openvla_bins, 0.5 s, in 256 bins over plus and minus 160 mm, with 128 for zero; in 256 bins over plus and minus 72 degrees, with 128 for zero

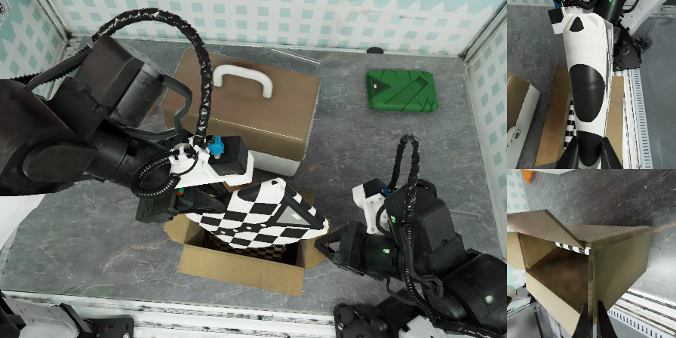R 118 125 593, -64 2 77, 70 42 58, 2. L -47 39 456, 66 39 64, -9 89 -45, 21. Camera 807, 1 -39 -92

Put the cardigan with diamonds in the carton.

128 128 128 128 128 128 0 132 152 190 140 96 145 0
